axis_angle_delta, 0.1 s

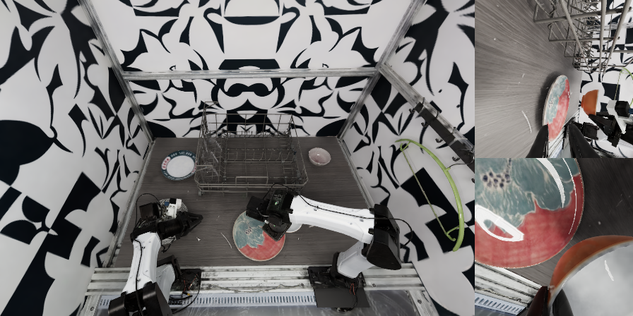R 145 -90 133, 15 -19 -97, 70 -68 24, 4. L 191 218 114, 44 -77 -46, 18 -42 89, 18. Camera -120 67 885, 63 -1 -78, -2 -100 0

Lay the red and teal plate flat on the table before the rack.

right position: -1.3 7.2 -1.5; rotation: 0.26 -0.19 0.95 6.0; gripper: 0.0
left position: 5.8 5.7 1.1; rotation: 0.21 0.44 0.87 15.5; gripper: 1.9
